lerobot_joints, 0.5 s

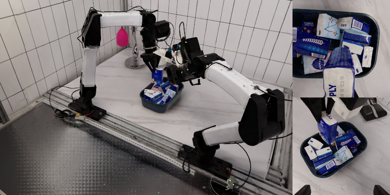R joints 56 49 51 -41 9 0, 178 -89 234, 56 55 -63, 75 -65 10, 75. L joints -37 102 97 -80 14 52, 253 68 182, -7 -25 -96, -100 0 8, 20. Camera -589 -391 718, 69 41 -59, 52 -86 1
{"right_j1.pos": 56.0, "right_j2.pos": 49.1, "right_j3.pos": 50.6, "right_j4.pos": -41.1, "right_j5.pos": 9.2, "right_j6.pos": 0.0, "right_grip.pos": 84, "left_j1.pos": -36.7, "left_j2.pos": 101.7, "left_j3.pos": 97.0, "left_j4.pos": -80.3, "left_j5.pos": 13.8, "left_j6.pos": 52.0, "left_grip.pos": 22}

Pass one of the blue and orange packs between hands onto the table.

{"right_j1.pos": 63.9, "right_j2.pos": 44.3, "right_j3.pos": 36.4, "right_j4.pos": -19.0, "right_j5.pos": 33.0, "right_j6.pos": -13.2, "right_grip.pos": 85, "left_j1.pos": -34.9, "left_j2.pos": 104.3, "left_j3.pos": 99.4, "left_j4.pos": -76.1, "left_j5.pos": 34.1, "left_j6.pos": 37.6, "left_grip.pos": 8}
